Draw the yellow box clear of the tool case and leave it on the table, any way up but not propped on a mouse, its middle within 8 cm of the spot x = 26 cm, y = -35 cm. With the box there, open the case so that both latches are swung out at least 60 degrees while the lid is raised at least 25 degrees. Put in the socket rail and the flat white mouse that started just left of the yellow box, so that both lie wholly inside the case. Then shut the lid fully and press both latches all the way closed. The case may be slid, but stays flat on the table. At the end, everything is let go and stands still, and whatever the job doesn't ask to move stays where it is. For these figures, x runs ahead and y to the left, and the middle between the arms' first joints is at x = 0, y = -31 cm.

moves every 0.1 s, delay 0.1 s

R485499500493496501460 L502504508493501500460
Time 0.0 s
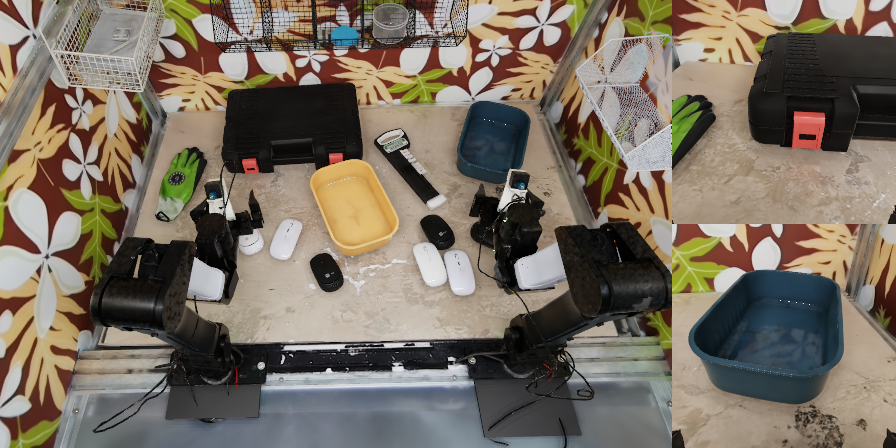C559 R591695390528521594596493473095 L436691388493526596600496508095

R469499500487492503460 L503507516485501500460
R457495502482490504472 L505507524480501499479
R455499502478490505492 L505508525477502499500
R458512498472491504500 L505519521473502499500
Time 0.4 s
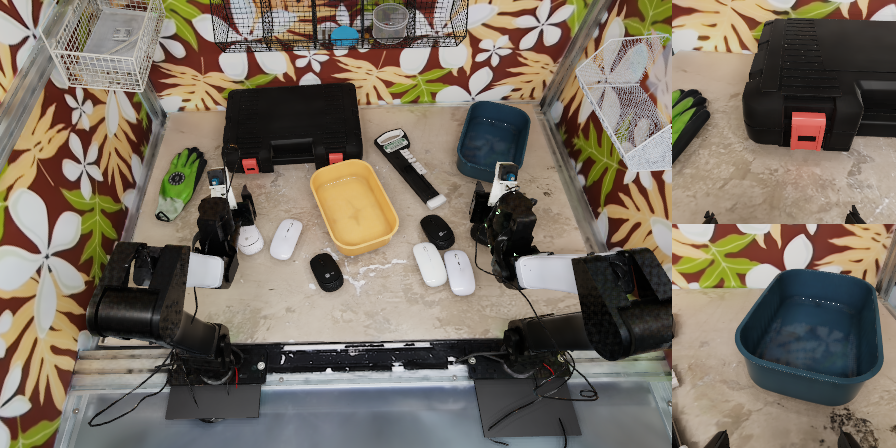C559 R580691391517528594599494484051 L437691394493536593600497508056

R459520493469491503500 L505526517470502499500
R458519491469491503500 L504528516469502498500
R457513492471490503500 L503528515469502498500
R456511492472490504500 L503525514470501498500
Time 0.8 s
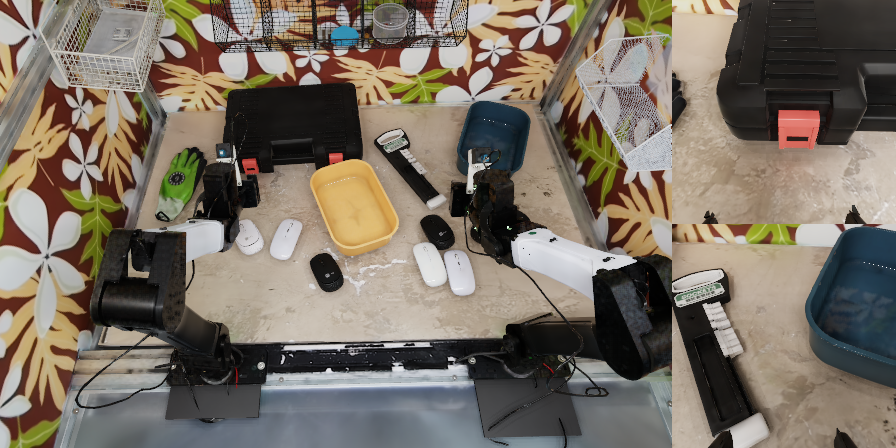C559 R566692391505551586600494497049 L439694403496557582600499506056

R456512491471489504500 L502523514470501498500
R455510490472489504500 L503522513471501498500
R454507490472489504500 L502521512471501498500
R453506489473488504500 L502521510471501499500
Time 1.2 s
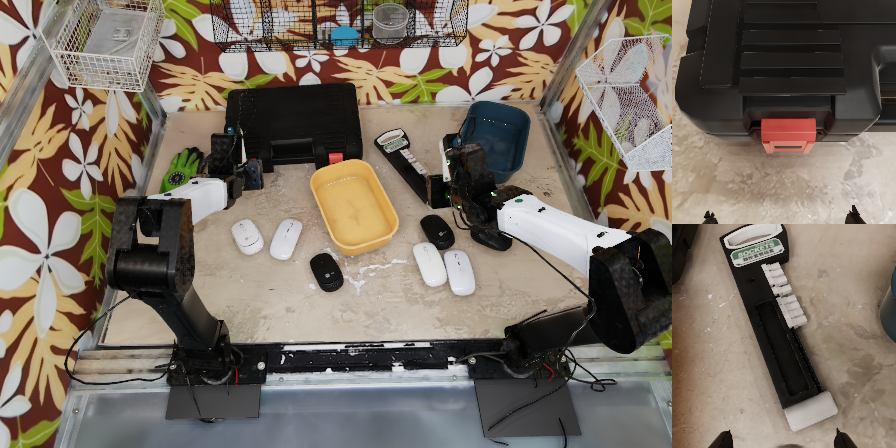C559 R549693391493572569599499512049 L441700413498578562600499504056

R453505488473488504500 L502519510470501499500
R457505487474489504500 L500515501477500499500
R462504487476490504500 L498512492484499499500
R468504487479492503500 L496509485490499499500
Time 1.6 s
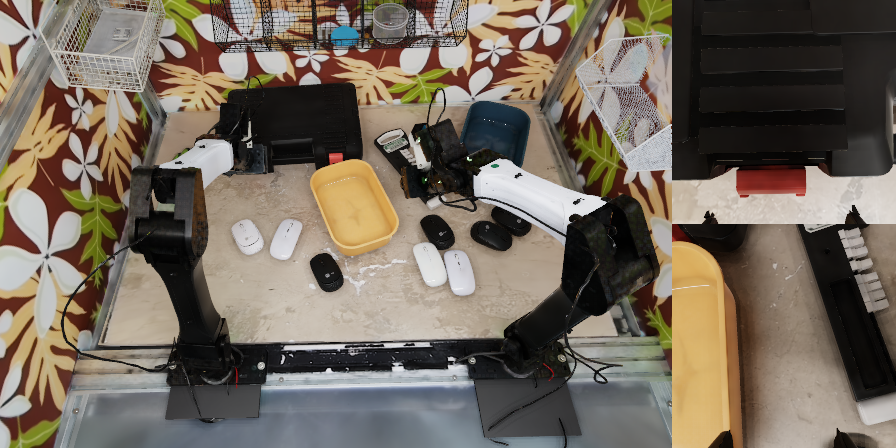C559 R536693390484584552598506521049 L442703418499588547600500503056

R477509488484494502500 L496505490494499499500
R484513490489496501500 L497502496497499499500
R490515492492497501500 L497501498
R491512496494498501500 L497500499
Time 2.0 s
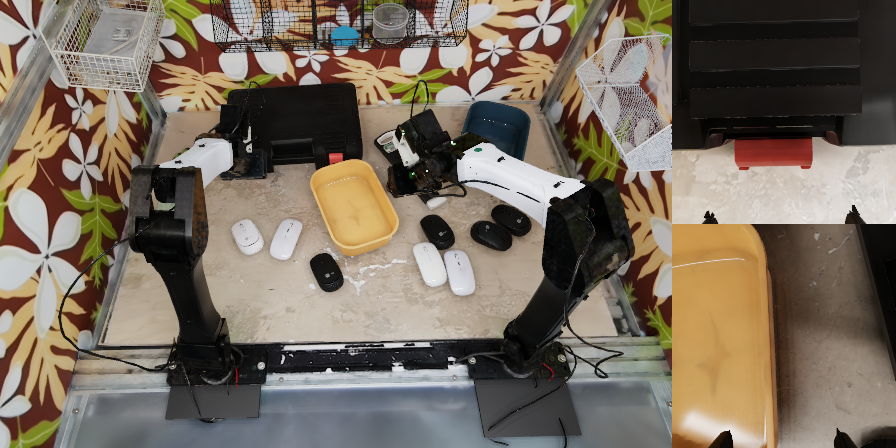C559 R530695388480590539596510526049 L442705415499591541600500503056

R490510499496499501500 L499499501
R490509500497499501500 L500498502
R490507501497499502500 L501498503
R489506502498499502500 L500498502
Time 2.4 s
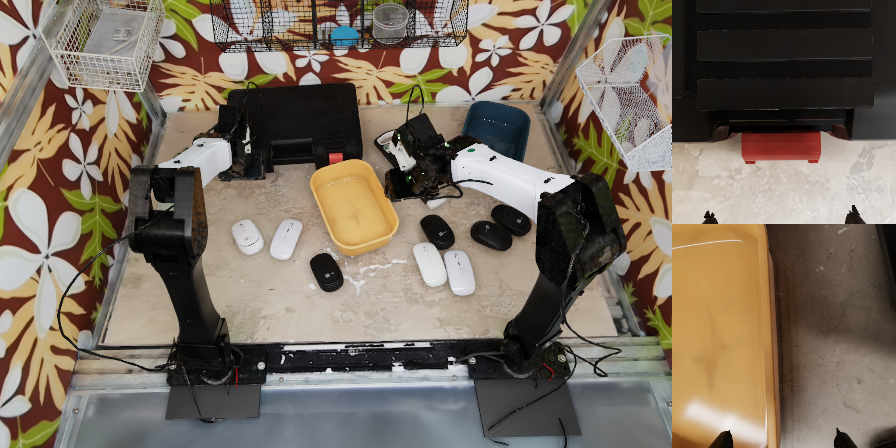C559 R529699386480592535596511526049 L441705415499592540600499504056

R490503503 L500500501
R491500504
R491498503
R492497503
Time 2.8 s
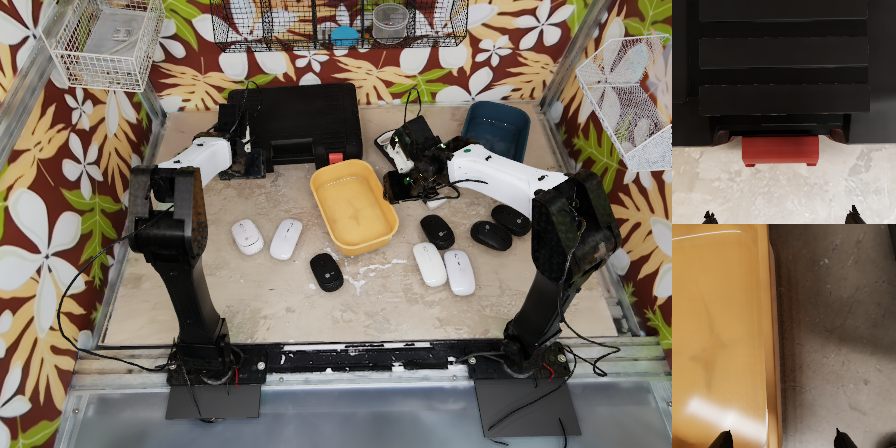C559 R528701386480592533596511526049 L441705415499592540600499504056

R492497503
R493497503
R494497503
R496498502
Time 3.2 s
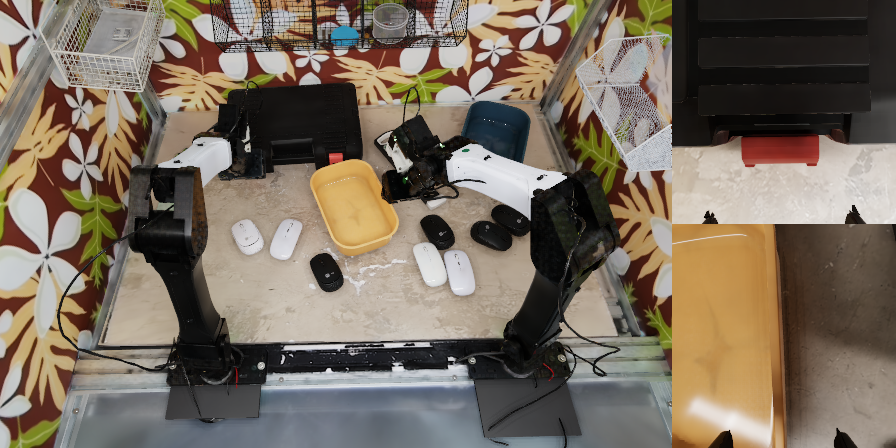C559 R527701387479592534596512527049 L441705415499592540600499504056

R498499501
hold
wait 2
R497507503500498500500 L499504512
R495514506500496500500 L499507523
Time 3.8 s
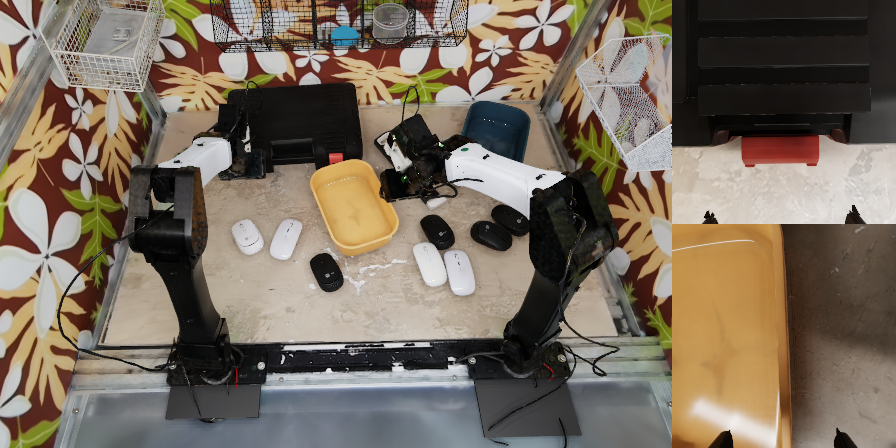C559 R526700387478592534595513527049 L441705415499592540600499504056

R493520508500496500500 L499506523
R493521508500496500500 L499502515
R494518508501497500500 L500497507
R494516508502497500500 L500495507
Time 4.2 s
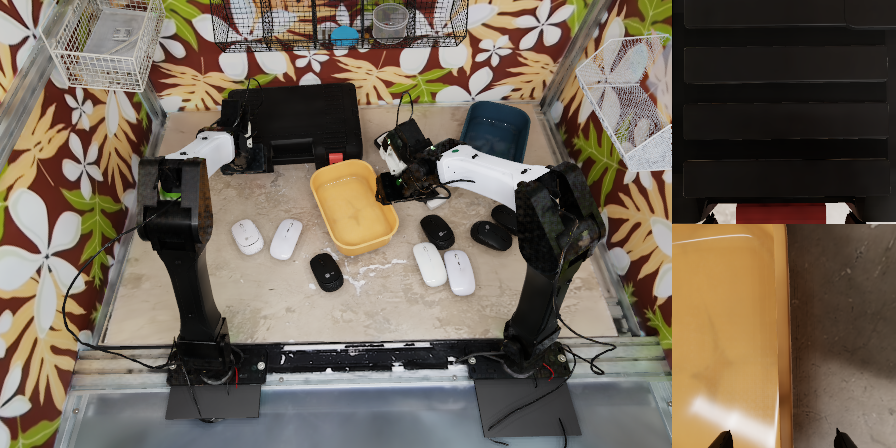C559 R524707389477592532595514528049 L441708421499592540600499504056

R495514507502498500500 L500497504
R495513506 L500497504
R497509503 L500497504
R499506501 L500497504
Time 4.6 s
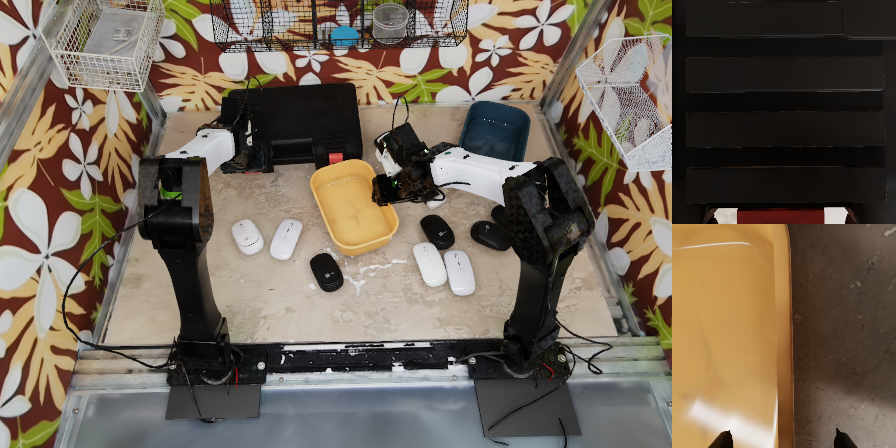C559 R522711392477592532595514529049 L441707422499592539600499504056

R501503500501498499460 L500497504501500500476
R501502499501498499460 L500497504501500500476
R502503498500498499472 L501497504502500500488
R502503498500499499492 L501497504
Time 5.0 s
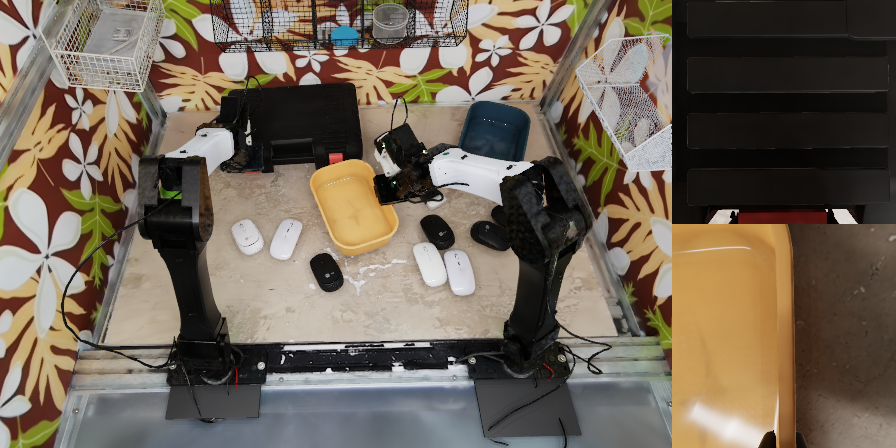C559 R522711392476591533595514529007 L441708422500592538600498504034

R502503498 L501497504
R502503498 L501497503
R502503498 L501497504
R502503498 L501498503
R502503498 L501498503
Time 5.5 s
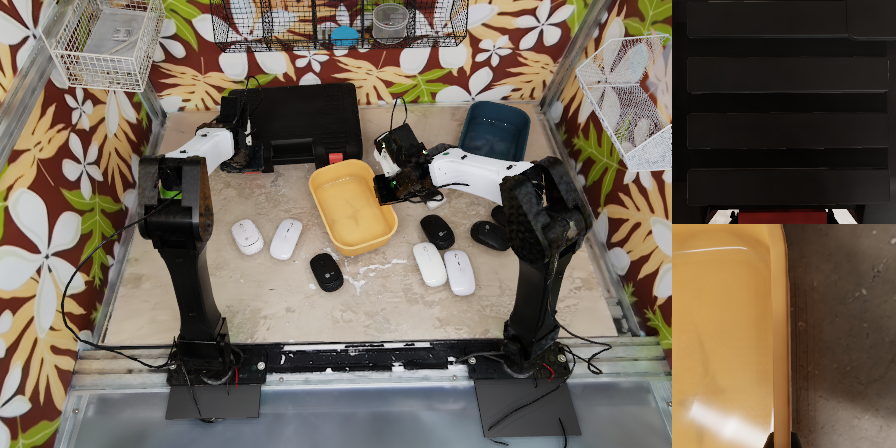C559 R521711392476591533594514530005 L441708422500592538600498504034

R502503498 L501499498509500500500
R502503497 L501500493515500501500
R503492497 L500502489521500501500
R504482496 L499503485522500502500
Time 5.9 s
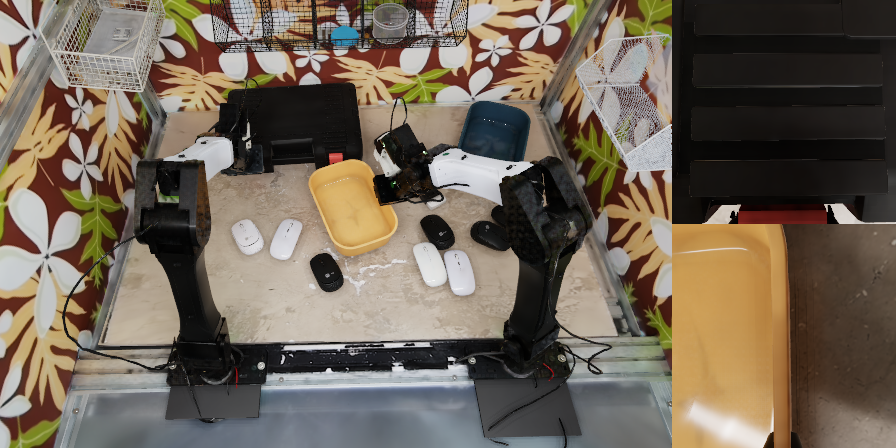C559 R521711392476591534594514530005 L441708422500588548600498504034

R508472492 L499505484522500502500
R511463489 L499507483522500502500
R516456486 L499510482522500502500
R518450487 L499512481521499502500
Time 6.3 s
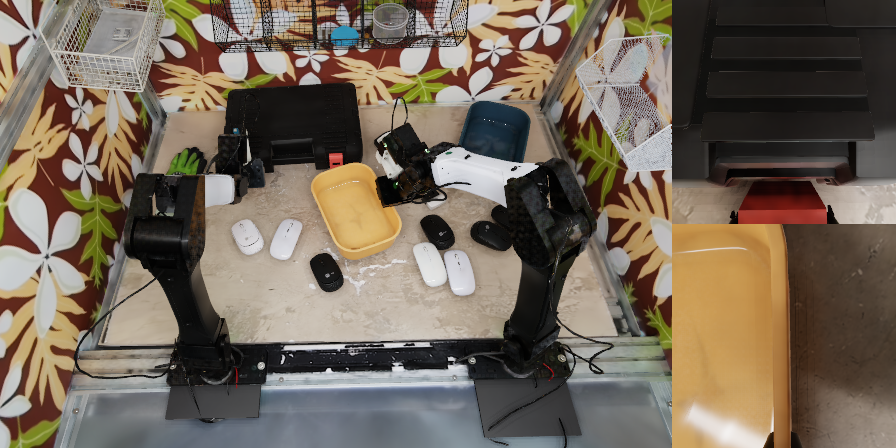C559 R524709389478593530594512531005 L441708419499570571600498504034

R512456493503501502496 L499511484513499501500
R508468498503501503496 L498508489506499501500
R503480501502501502496 L498506494
R501485503502501502496 L498506494
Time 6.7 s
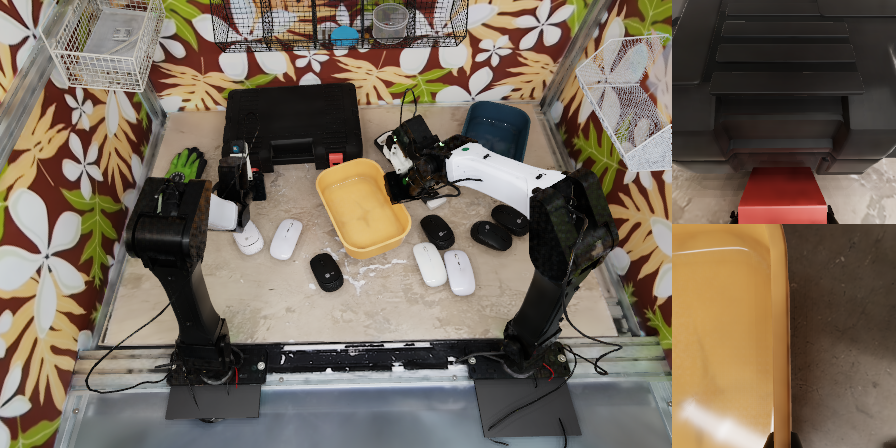C559 R527701385478593531594512532005 L441709416499558581600498503034

R500484504502501503496 L498506494
R500483505502502503496 L498506494498499501513
R499483505503502503496 L498505494498499501513
R498484505503501503496 L499506494497500501507
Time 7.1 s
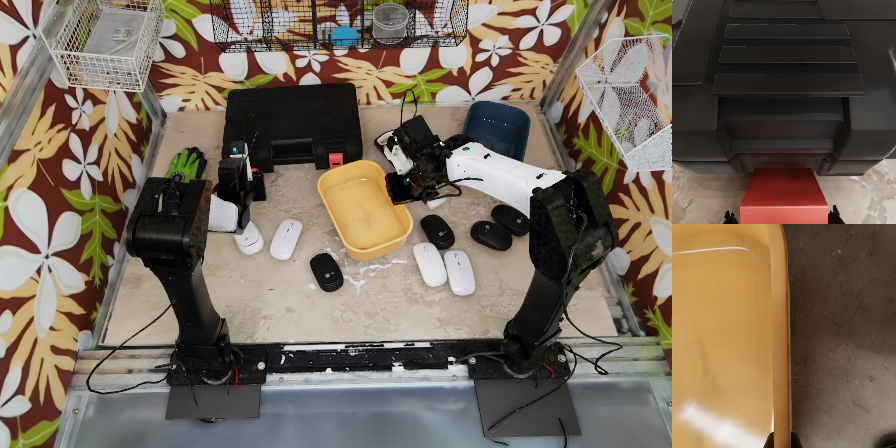C559 R528701385479593530594511532005 L441709416498557582600498504042

R497486505503501503496 L500506494497500501500
R497491503502501503496 L501505496497500501500
R498497501 L501504497
L501496499491501500500
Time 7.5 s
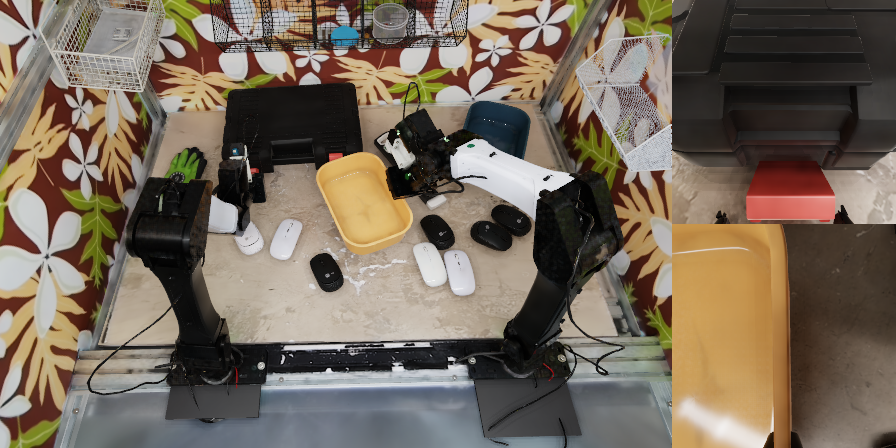C559 R527697386477592533594512532005 L440710415497558582600499504046

R500502500 L501488501485501499500
L501484504488501499500
L501478505489501498500
L501487500486501498500
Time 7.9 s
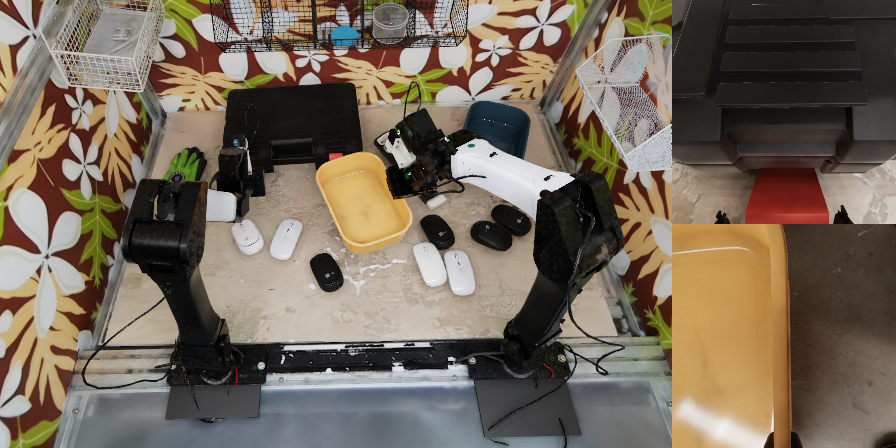C559 R527697386476592533594513531005 L440707417496565576600500504046

L501492498484501498500
L501491500484500497500
R500502500 L501492499483500497500
R500502499 L500493499483500497500
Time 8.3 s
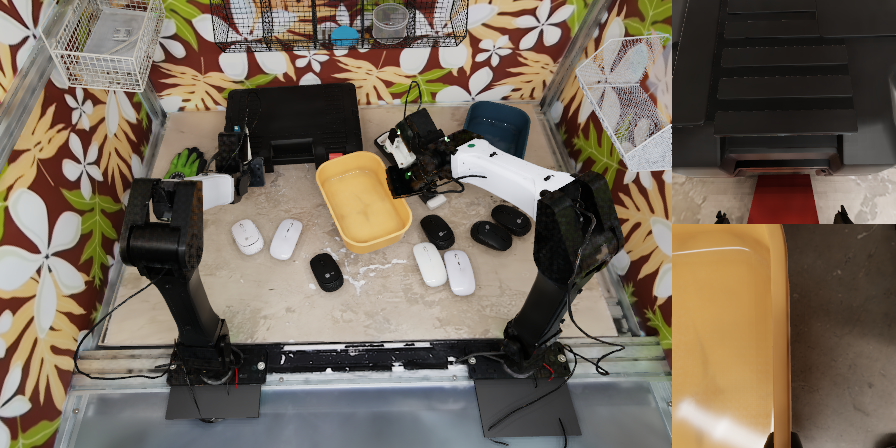C559 R527697387476591533594514531005 L441703418497574567600501503046

R501503499 L499498499482499497500
R501503499 L499506497480499497500
R500502499 L498511495479499497500
L497513492484499496500
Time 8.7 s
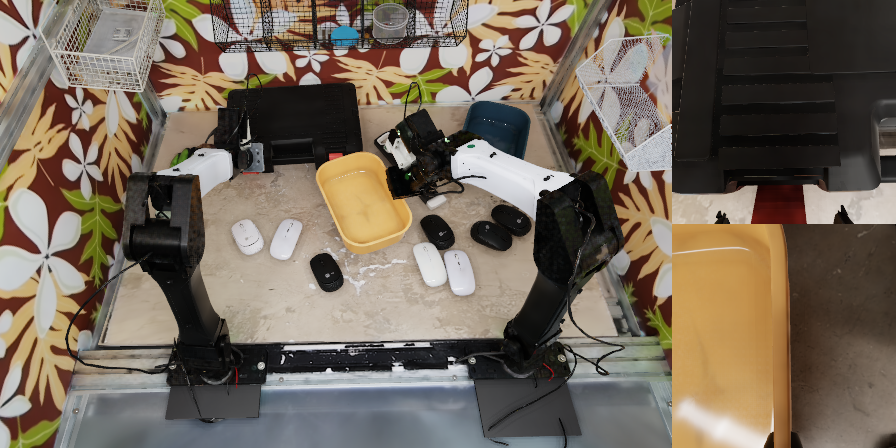C559 R527697386476591533594513531005 L442699421497581558600502503046

L497511491488499496500
L497510492492498497500
L498506496495498497500
L498503500497498497500
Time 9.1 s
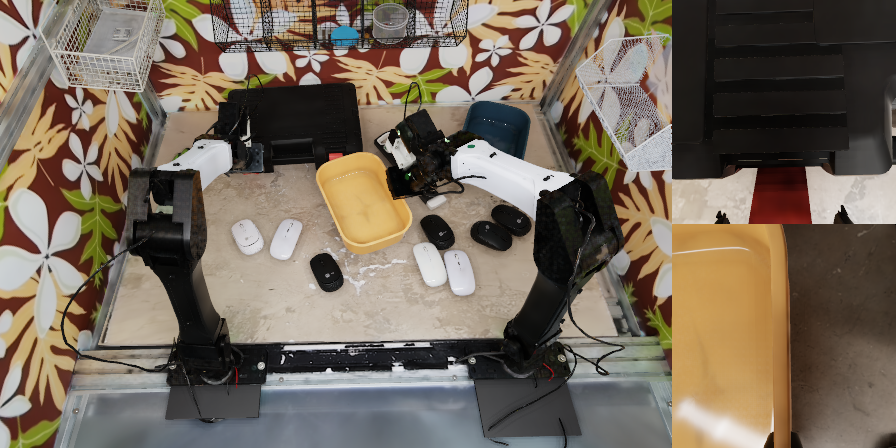C559 R527697386476591533594513531005 L441701419497587550600502502046

L498502501498498497500
L498502502498499497500
L499502501
hold
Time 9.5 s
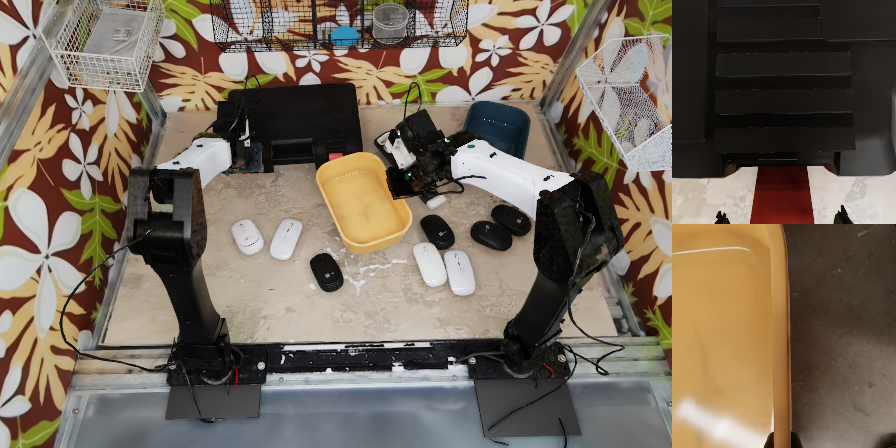C559 R527697386476591533594513531005 L441701419499588548600500504046

hold
hold
hold
hold
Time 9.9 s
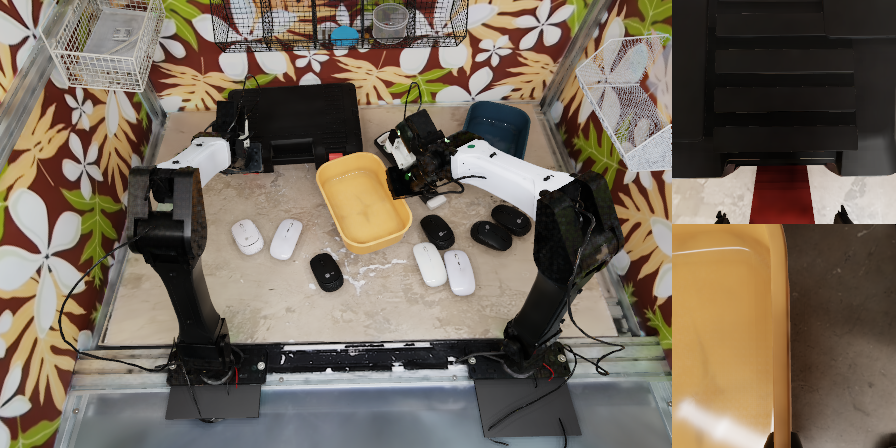C559 R527697386476591533594513531005 L441702419499588547600498504046

R504500486500502499496 L500499501500500501460
R508501471500505499496 L500500501500500501460
R510500469500506499496 L500500501499500501476
R509496466501507500496
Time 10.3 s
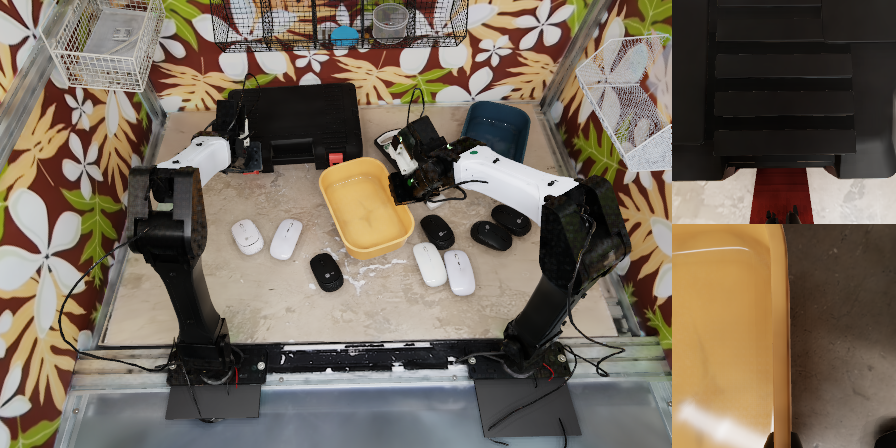C559 R529699379478592532595513528005 L441702419500588547600498504000

R509495467502508500496 L500501500
R509499470501507499496
R510499468501508499496 L501501500498500500500
R511499466501509499496
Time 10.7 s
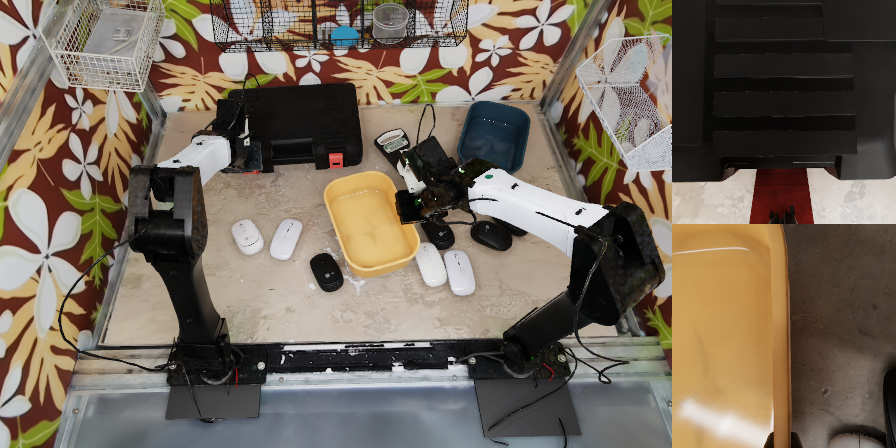C559 R531697370478592534596514524005 L441702419499588547600499504000

R511501470501509498496
R512500468501509498496 L501507498
R513501466500510498496 L500513498
R514504469499509497496 L500514498
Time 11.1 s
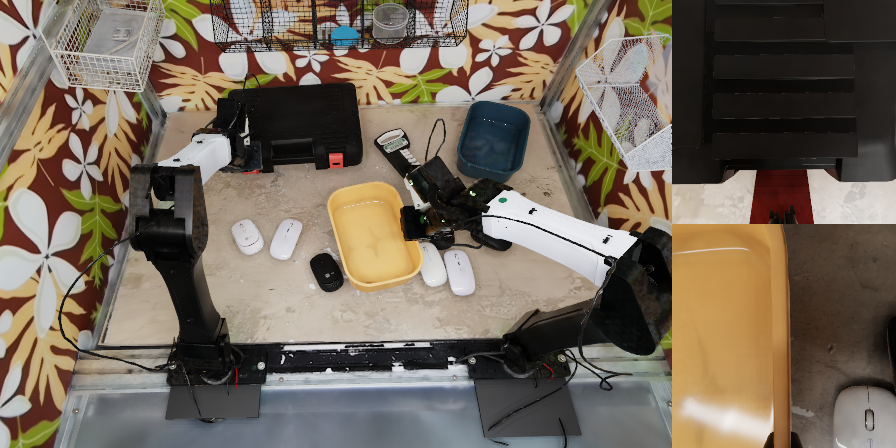C559 R532696360479591536597515518005 L441702420499589546600499504000

R514507472499509497496 L500519494
R514512477500509496496 L501521491
R513521484500507496496 L501521491
R511525492500506496496 L501519491
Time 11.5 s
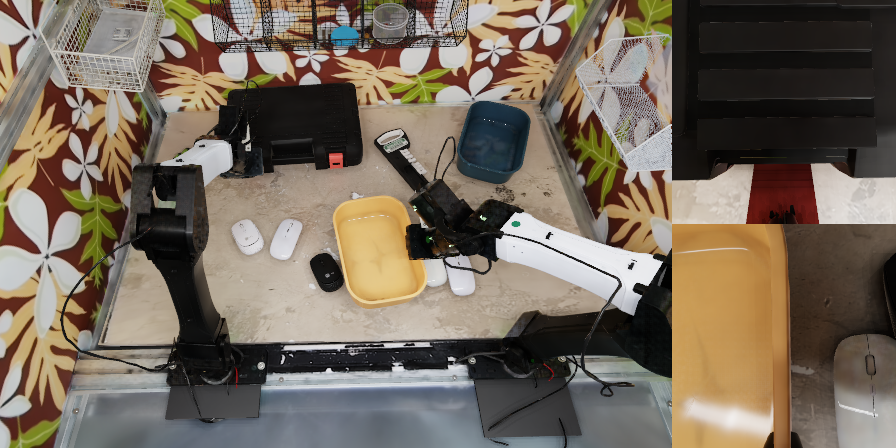C559 R534698350481591536598516512005 L441707418499589545600499504000

R507527501501505497496 L500517491
R503526505503503498496 L499516491
R500520506503502499496 L499514492
R500515506503501499496 L499513493
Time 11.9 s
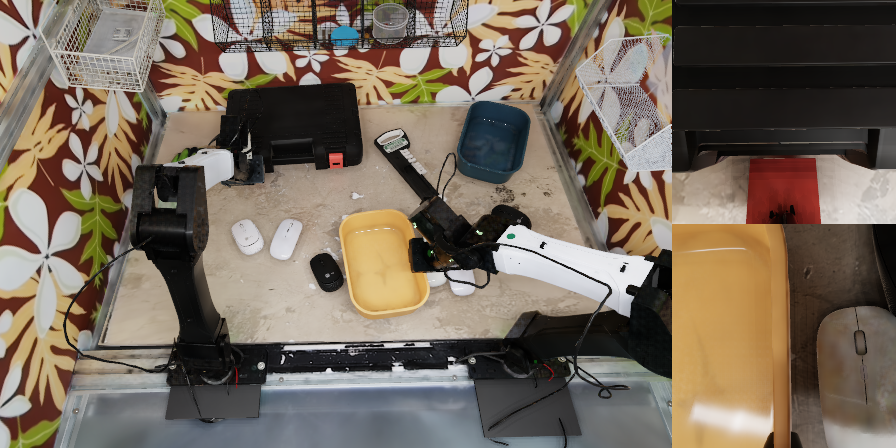C559 R537706347484592535599514509005 L441711416500589546600498504000

R499509507503501499496 L500513493
R500509506503501499496 L500515492
R502511505502501498496 L499513493
R503512503502501497496 L499512493
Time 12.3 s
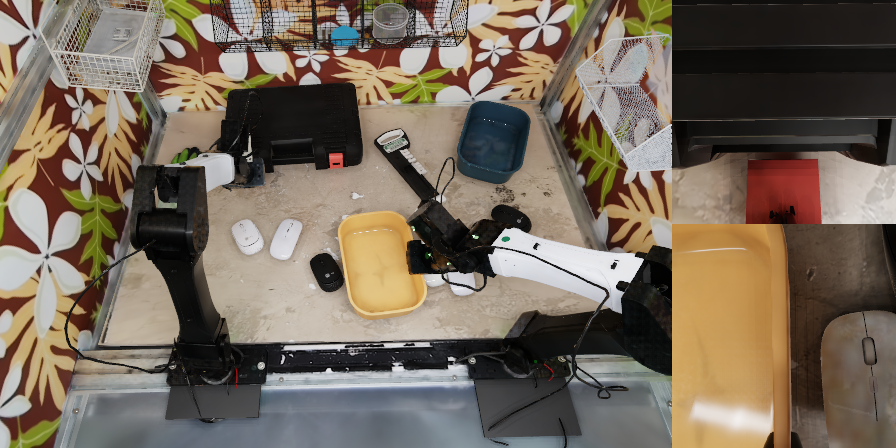C559 R536709348483592536598515509005 L441712416500588547600498504000

R503509503502501497496 L499497489497499500500
R503506503502501497496 L499483486497499500500
R503504503502501497496 L506474485497500500540
R503504503502501497496 L514466486497500500540
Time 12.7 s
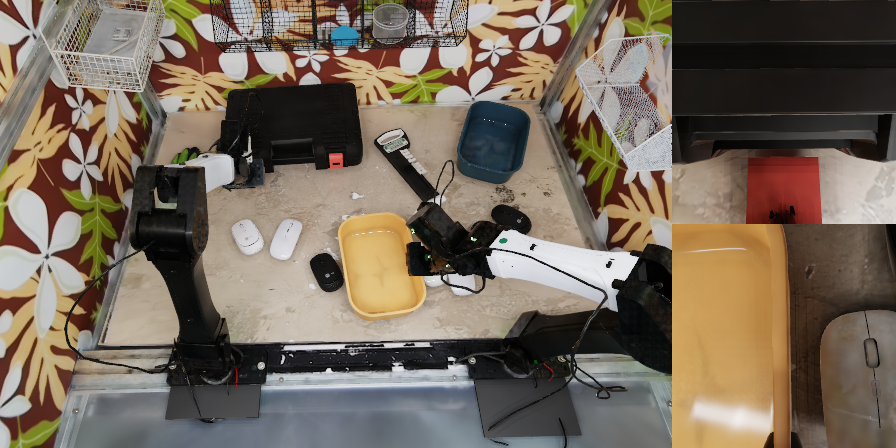C559 R536710348482591536598515509005 L441712415500589546600498504008

R504505503501501497496 L528469495500500500540
R504505502501501497496 L539477500501499501517
R503504501 L539487500500498501508
R503503501 L538494500499497501500
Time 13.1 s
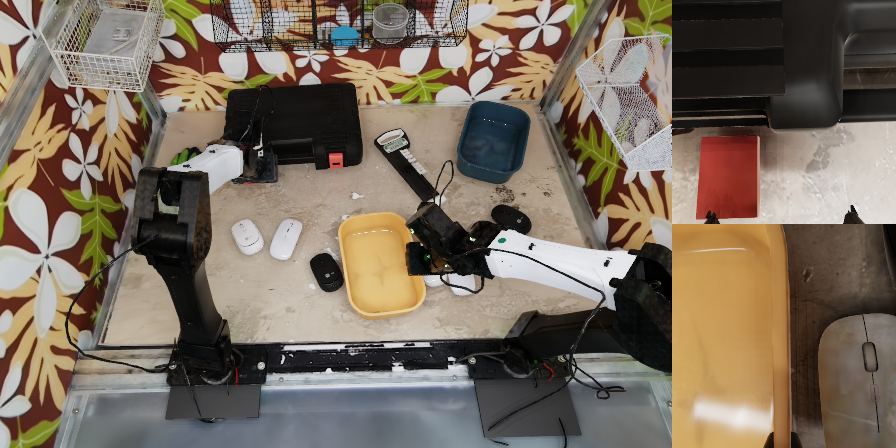C559 R536711349484591537599514509005 L451705414501590544600498501055

R502501501 L535500502498496501500
R501501500 L533505502498495502500
L535505501498496502500
L536503502498496502500
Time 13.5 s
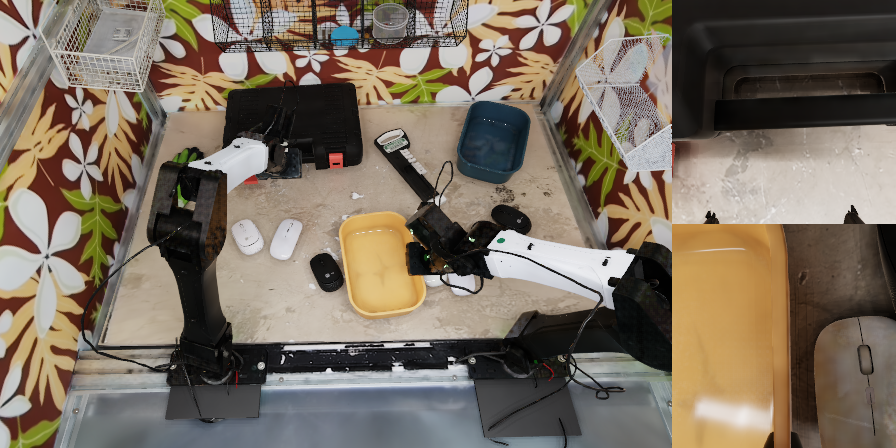C559 R537711349484591538599513508005 L465704415502590544600497501055

L534501503499496502500
L535501503499496502500
L534503501498496502500
L531503501498496502500
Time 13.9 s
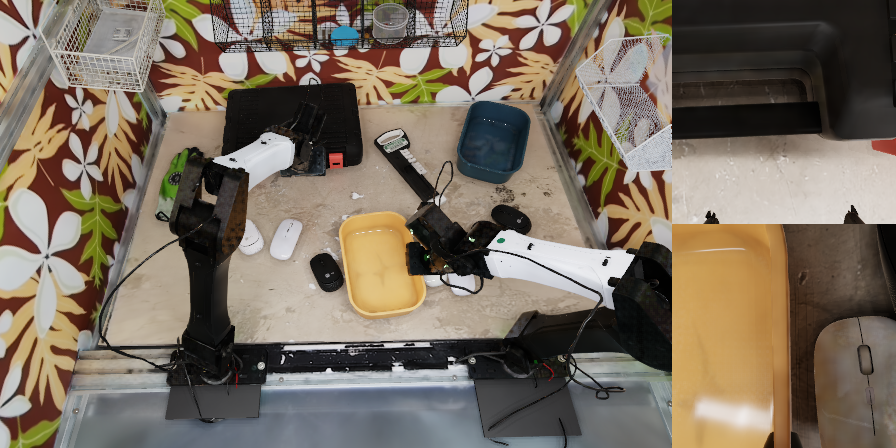C559 R537711349484591538599513508005 L479705417502590543600497501055

L519503500498496503500
L514503499498496503500
L511503499499496503500
L512503500499497503500
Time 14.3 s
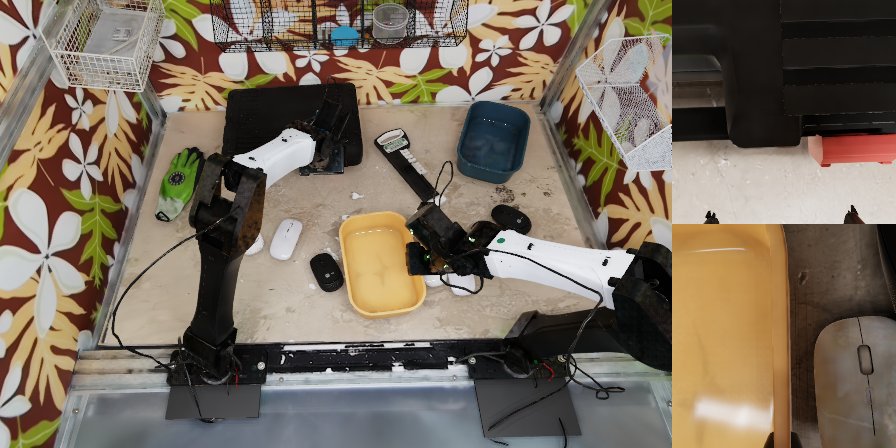C559 R537711349485591538599513508005 L489705418502591542600497502055

L512503499499497503500
L510503499499498503500
L506503499499498503500
L504502499499498503500
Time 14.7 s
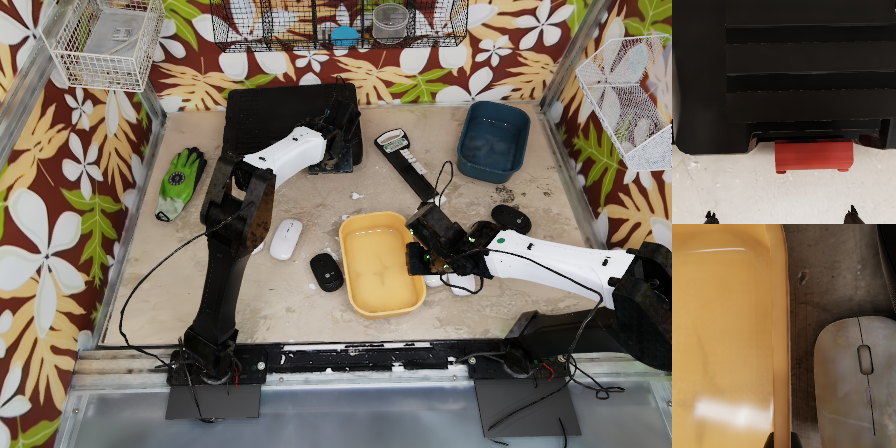C559 R537711349485591538599513508005 L494705418502591541600497502055

L504502500500498503500
L505502500500498503500
L505503499500498503500
L502503499500498503500
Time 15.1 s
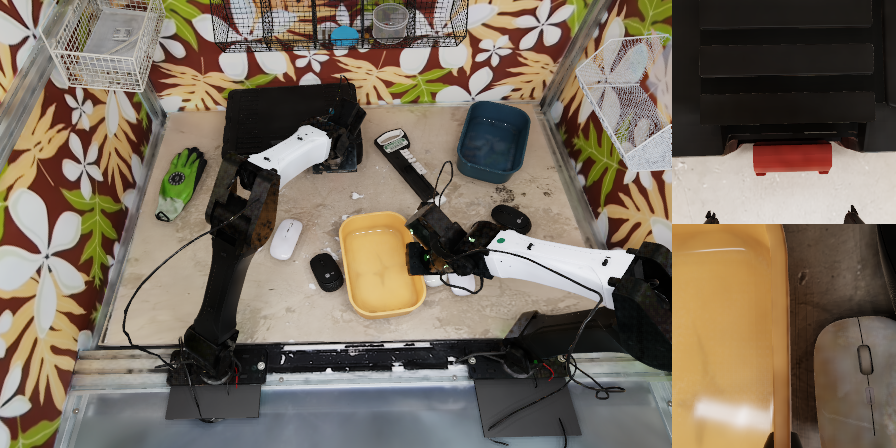C559 R537711349485591538599513508005 L496705419502591541600497503055

L499503499500498503500
L497502499500498503500
L497501500500498503500
L497501500500499503500
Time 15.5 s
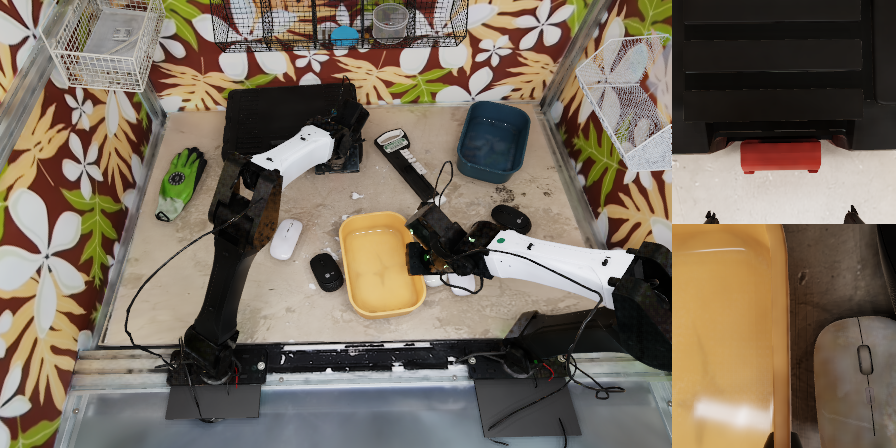C559 R537711349485591538599513508005 L497706418501592540600497503055

L497502500
L497502499
L498502499
hold
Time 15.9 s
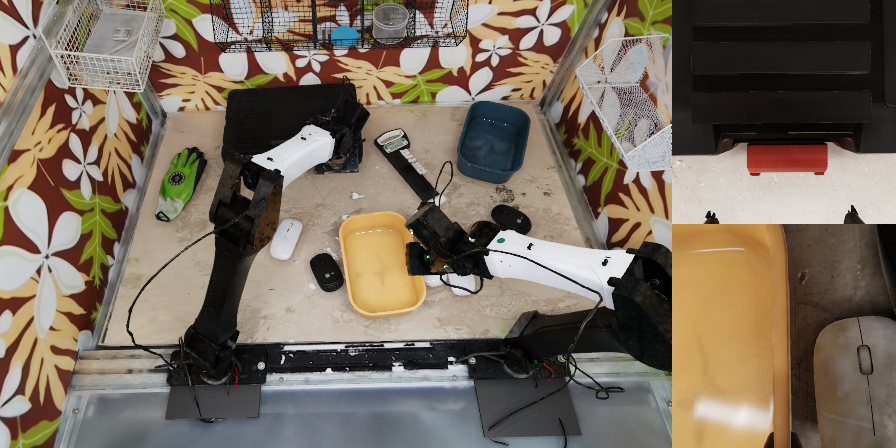C559 R537711349485591538599513508005 L496706418499592540600499504055

hold
hold
hold
R501501500500500500537 L502502510
R501501500500500500537 L503504520
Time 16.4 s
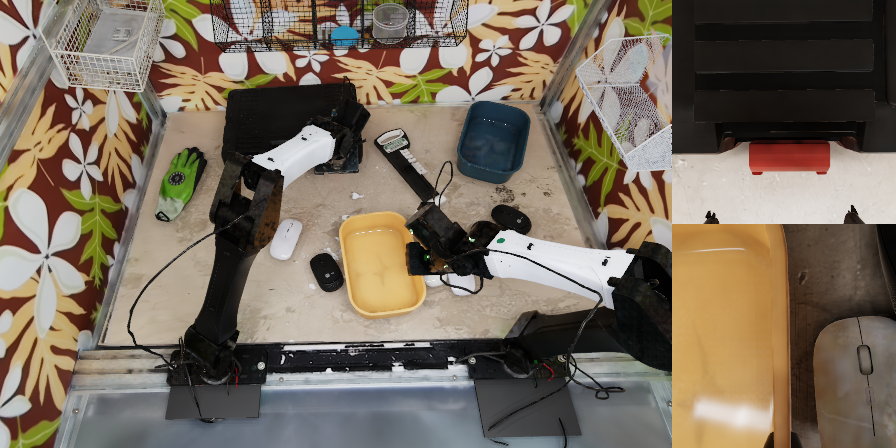C559 R537711349485591538599513508011 L496706419498592540600500504055

R500500500500500500524 L502503521
L499502513
R499484499504501501500 L494499507
R499470498508501502500 L494497508
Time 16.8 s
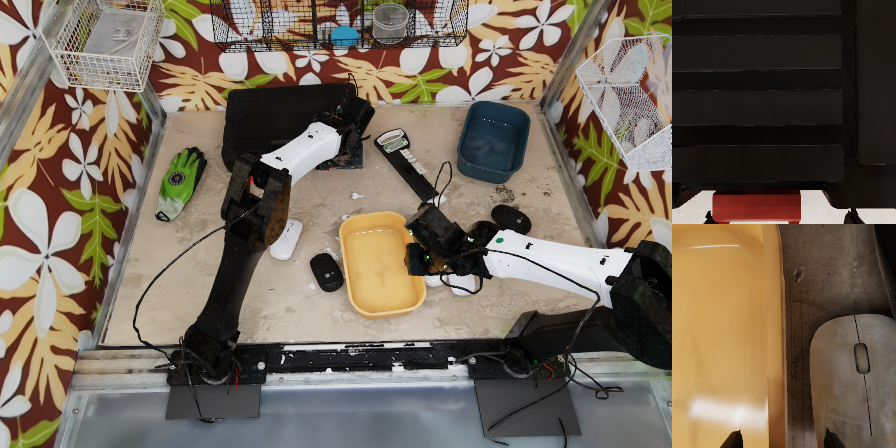C559 R537712349486592538599512508040 L499708423498591541600500504055

R500458506511500501500 L494497507
R501451518512500500500 L494500505
R504459533510498497540 L495500503
R507469540508494494540 L495500503
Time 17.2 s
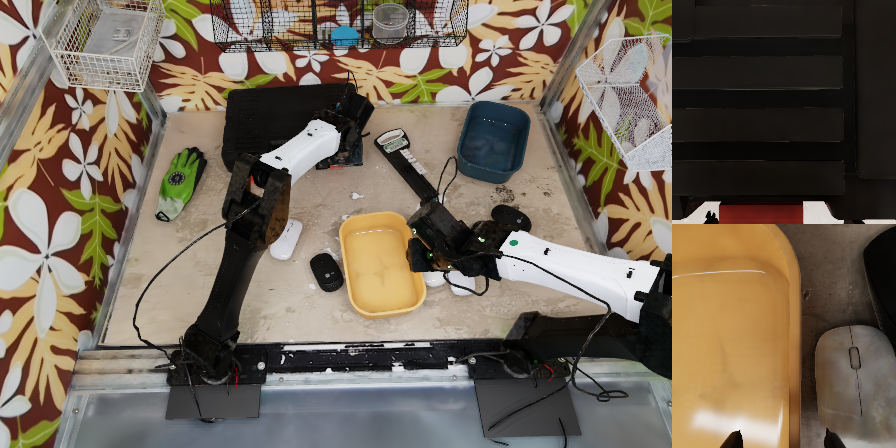C559 R537702351485588545599512510050 L499707424498591541600500504055

R510479542506492492522 L496500503
R505487542506489493500 L496500503500501499477
R500490543506487496500 L496499503500500499477
R497492545506487499500 L498499502500500499488
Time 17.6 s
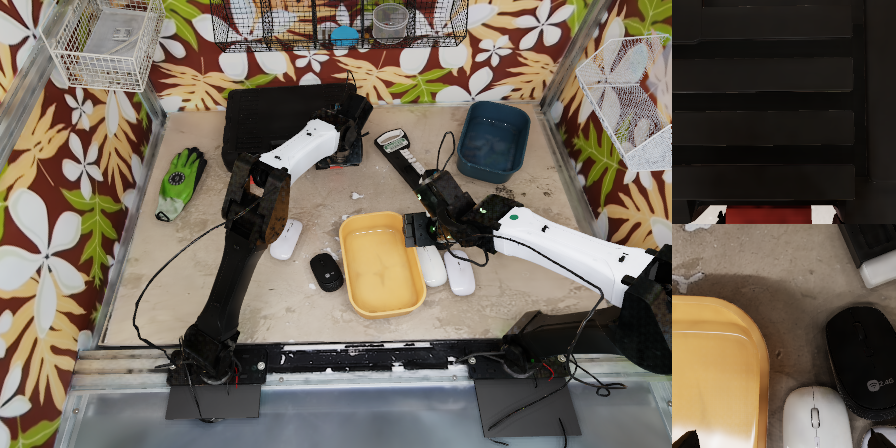C559 R541698363492587549599502513081 L497707425497592540600501505040

R494491549508487502500 L504499502
R491489552509487503500 L504499502
R490489553510488504500 L504499502
R490489554510488504500 L504499498505501498500
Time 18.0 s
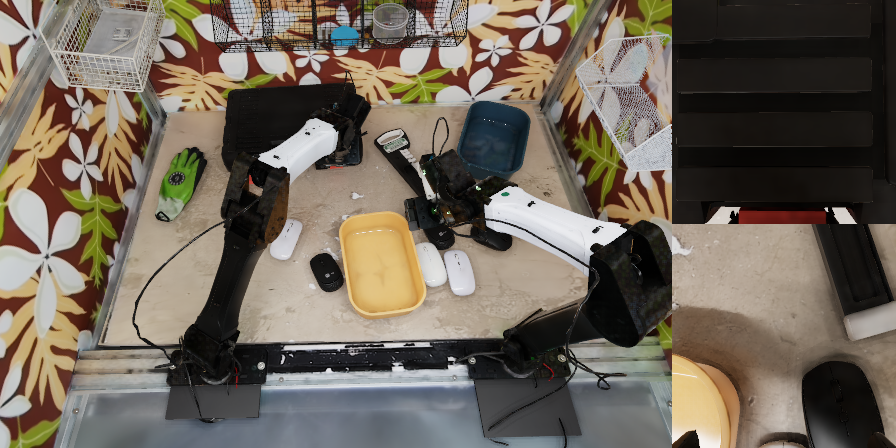C559 R544700376491587549598498521081 L497707425497592540600501505034

R491489555510488504500 L503500495510501498500
R492489555511488504500 L503501492513501499500
R492489556511488504500 L502502490515500500500
R493490555511488504500 L501502489516499503500
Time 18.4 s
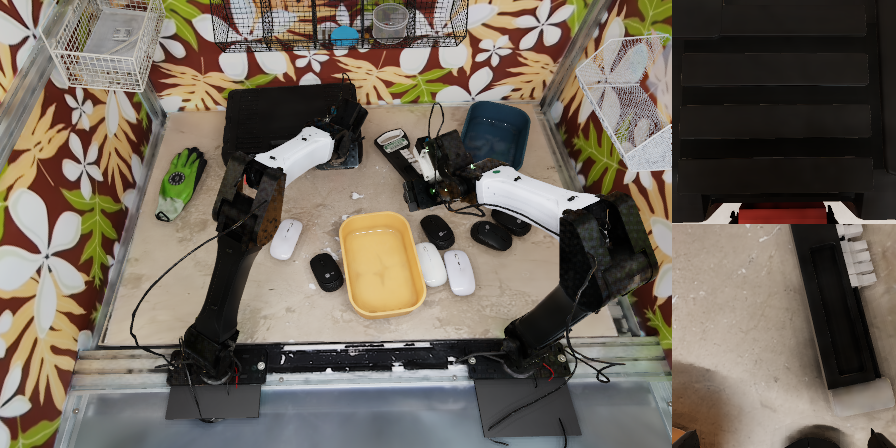C559 R545702390488585551596497528081 L497707424500588548600498504034

R493489555511488504500 L501503487515499503500
R494490555511488503500 L500504486515499503500
R494490555510488503500 L500506485516499503500
R494490554510488503500 L500507484516500503500
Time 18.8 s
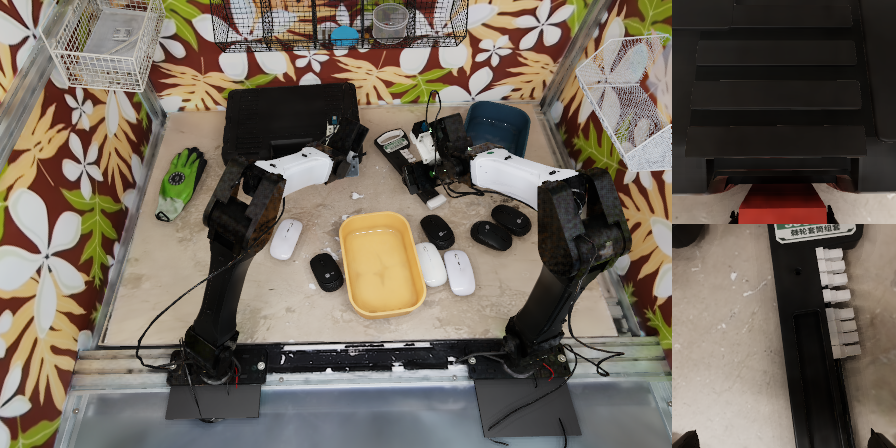C559 R545704405484583554593495535081 L497707423499577563600498504034

R493502547509490503500 L500509483517500503500
R492513538508491503500 L500511483517500503500
R491517529507493503500 L500511483514500503500
R492507522506494504500 L500510485507500503500
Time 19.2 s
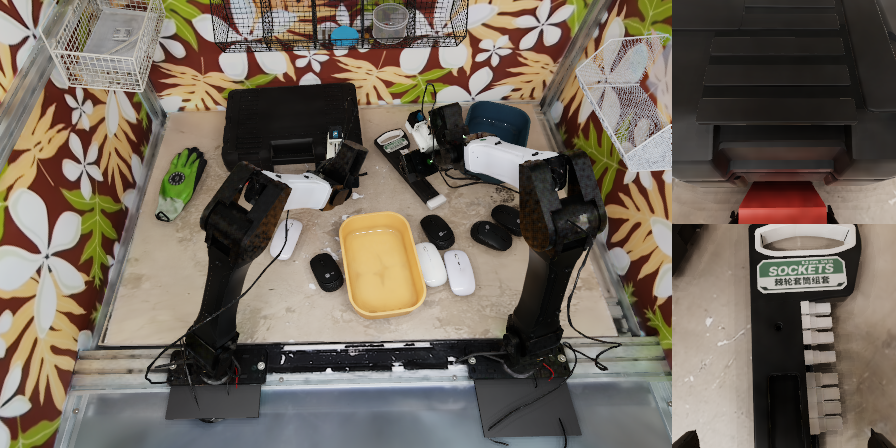C559 R545709416481581555591493541081 L497708421499562579600498504034

R493493519507496505500 L500509487502500503500
R494483517508497505500 L500508489
R495483516508497505500 L500508489499499503500
R496485514506498504500 L500508489498499503513
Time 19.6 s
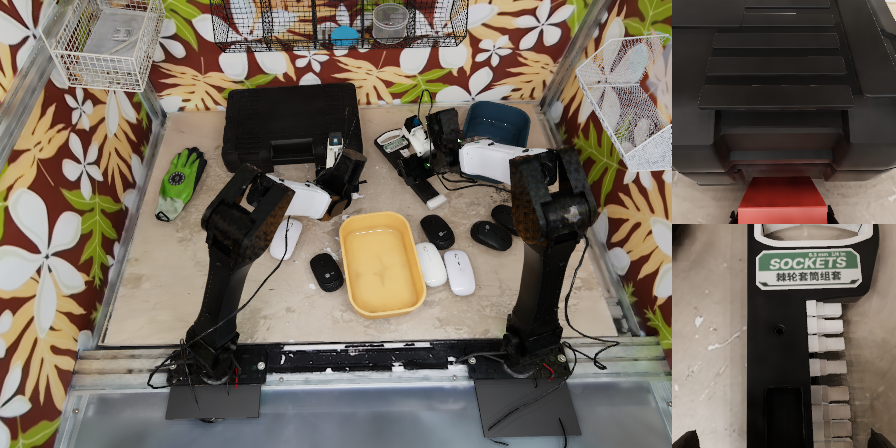C559 R544713418479581555590493543081 L497708421499558582600497503034

R496486513506498504500 L500508489498499503513
R496488511505498503500 L499506491499499502507
R497493507503498502500 L496502496
R498497502 L494500501
